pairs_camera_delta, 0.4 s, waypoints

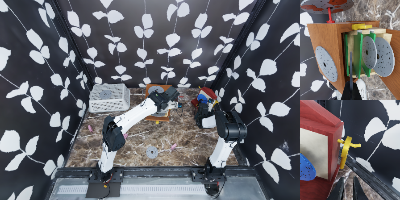R 474 67 933, 76 -31 58, 65 43 -63, 17. L 74 22 791, 5 -1 100, -6 100 1, 3. Camera 856, 1 -64 -77

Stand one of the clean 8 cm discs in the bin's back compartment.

R: position x=+0 y=+0 z=+0 rotation rx=-0.1 ry=-0.1 rz=+0.0 grip=-1 | L: position x=+0 y=+4 z=+13 rotation rx=-0.5 ry=-1.4 rz=-0.1 grip=-3
